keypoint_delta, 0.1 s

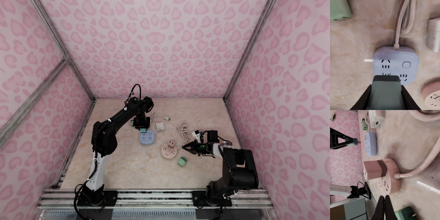R 116 824 378, -87 43 24, 44 90 -2, 0. L -150 794 493, -1 100 -3, 100 1 4, 39. Camera 891, -1 77 64, 100 1 0

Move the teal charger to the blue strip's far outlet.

L496510500465499497543501500
